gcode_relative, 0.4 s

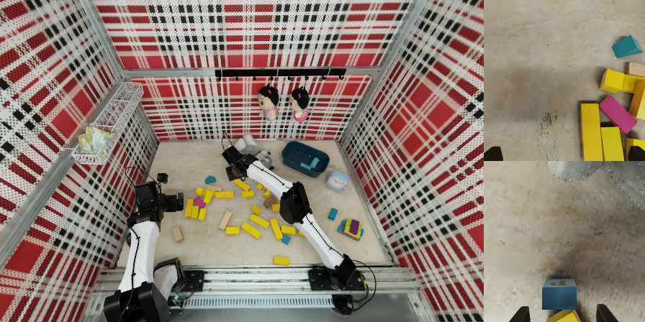R 474 89 53, 45 17 -87, 36 -93 0, 45. L 285 352 149, 70 -1 -72, 0 -100 1, 89. Camera -119 52 888, 63 0 -78, 0 -100 -1

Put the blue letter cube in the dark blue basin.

T1 G91 G1 X2.2 Y-0.9 Z-21.4 A-0.4 B0.5 C0.5 S44.5
T2 G91 G1 X0.0 Y0.0 Z0.0 A0.0 B0.0 C0.0 S90.4
